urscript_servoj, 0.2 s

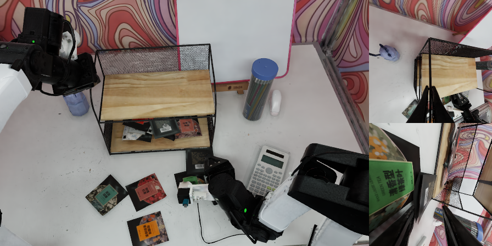R joints 57 97 14 51 36 -70, 260 -92 31, 88 24 -42, 40 12 91, 49. L joints -13 91 91 -53 12 -21, 399 183 241, 52 -32 -79, 0 -93 37, 4. Camera -120 -1 790, 57 -3 -82, -6 -100 -1
servoj([0.9883, 1.6943, 0.2521, 0.8832, 0.6357, -1.2266]) # right
rq_move(121) # right
servoj([-0.2190, 1.5944, 1.5865, -0.9260, 0.2021, -0.3680]) # left
rq_move(245) # left

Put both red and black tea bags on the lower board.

servoj([0.9876, 1.6951, 0.2511, 0.8795, 0.6387, -1.2338]) # right
rq_move(120) # right
servoj([-0.2198, 1.6058, 1.6058, -0.9681, 0.2064, -0.3646]) # left
rq_move(255) # left
